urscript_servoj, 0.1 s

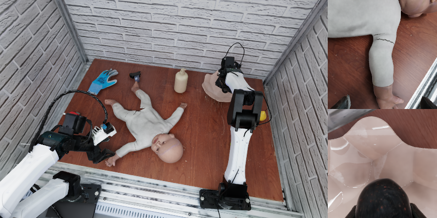R joints -4 140 117 -36 18 27, 586 -397 56, 45 -35 -82, -59 -81 2, 48. L joints -11 48 31 -48 31 38, 167 180 117, 24 -58 -78, -85 -51 11, 73. Camera -118 -47 846, 56 1 -83, 4 -100 2
servoj([-0.0615, 2.4383, 2.0401, -0.6319, 0.3162, 0.4709]) # right
rq_move(118) # right
servoj([-0.1931, 0.8462, 0.5452, -0.8384, 0.5380, 0.6622]) # left
rq_move(47) # left

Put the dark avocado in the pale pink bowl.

servoj([-0.0561, 2.4539, 2.0243, -0.6001, 0.3141, 0.4668]) # right
rq_move(137) # right
rq_move(48) # left
